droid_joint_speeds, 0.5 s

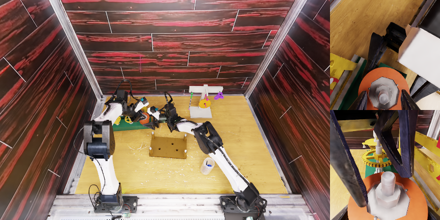R joints 36 159 119 25 -50 -12, 465 193 67, 6 98 -17, 100 -6 2, 82. L joints -1 115 89 -40 34 52, 464 207 115, 33 -56 -76, -86 -50 -1, 40. Camera -124 62 885, 63 0 -77, 0 -100 -1

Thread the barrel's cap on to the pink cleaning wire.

[0.00, 0.00, -0.01, 0.01, 0.00, 0.00, 0.12, 0.00, 0.00, 0.00, 0.00, 0.00, 0.00, 0.58]
